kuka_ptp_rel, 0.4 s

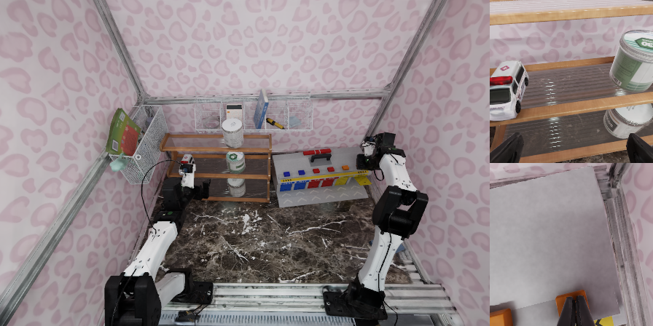R joints -16 126 116 -47 -7 -10, 545 -440 148, 56 -3 -83, -6 -100 -1, 0. L joints 4 61 38 3 11 5, 368 296 226, 93 -14 -34, -15 -99 0, 88. Camera -133 25 898, 66 9 -74, 8 -100 -5

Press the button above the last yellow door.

R: PTP_REL {A1 -0.03, A2 0.16, A3 0.31, A4 -0.23, A5 0.12, A6 -0.07}
L: PTP_REL {A1 10.39, A2 3.28, A3 1.86, A4 2.25, A5 8.11, A6 2.50}
L: GRIP(89.2)
